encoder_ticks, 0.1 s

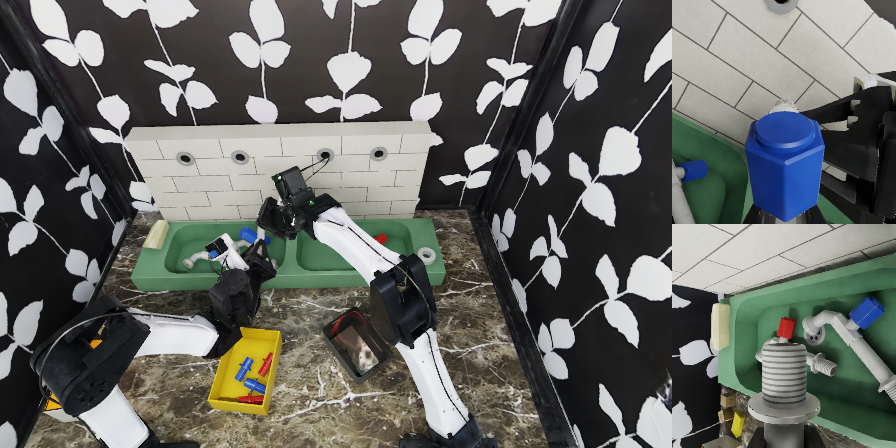R joints 38 131 124 -35 -16 52, 474 99 209, 42 65 -64, 2 -71 -71, 20. L joints -39 97 37 58 -34 -38, 403 103 205, 100 -7 -4, -3 -79 61, 21. Camera -143 -71 889, 67 -1 -74, -1 -100 0
2477,3536,3461,1652,1868,2642,20,1603,3154,2473,2710,1659,1616,21

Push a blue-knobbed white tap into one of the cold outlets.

2477,3536,3461,1652,1868,2642,40,1602,3149,2470,2707,1658,1616,0
